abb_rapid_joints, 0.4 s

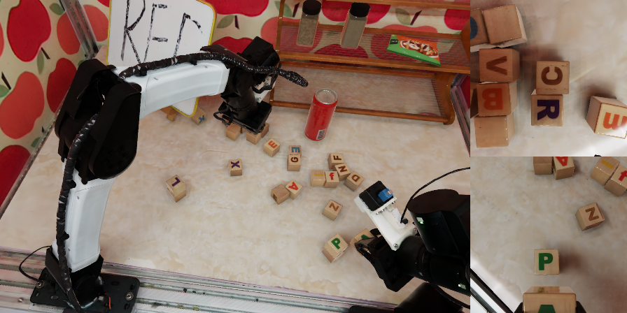R joints 42 23 36 -67 1 0, 111 -206 146, 46 39 -80, 66 -75 1, 30. L joints -36 121 100 -48 -2 -8, 403 22 87, 31 -16 -94, -46 -89 1, 45. Camera -118 -8 695, 57 7 -82, 12 -99 0
T_ROB_R: MoveAbsJ [41.9,23.1,36.0,-66.6,0.6,0.5], vmax, fine, tool0;
T_ROB_R: g_MoveTo 29.6;
T_ROB_L: MoveAbsJ [-36.1,121.5,100.1,-48.1,-2.5,-8.4], vmax, fine, tool0;
T_ROB_L: g_MoveTo 44.9;

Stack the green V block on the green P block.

T_ROB_R: MoveAbsJ [41.4,21.1,31.6,-63.5,-0.7,-1.0], vmax, fine, tool0;
T_ROB_R: g_MoveTo 18.0;
T_ROB_L: MoveAbsJ [-36.1,122.5,99.5,-47.2,-2.6,-7.8], vmax, fine, tool0;
T_ROB_L: g_MoveTo 45.8;
